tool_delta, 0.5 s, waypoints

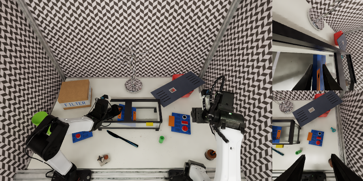R 307 620 355, -1 82 58, 100 0 1, 65. L -108 793 495, 54 53 65, 70 -72 0, 22. Camera 889, 0 78 63, 100 1 0

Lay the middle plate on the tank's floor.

R500500500500500500501 L499492506508499509499
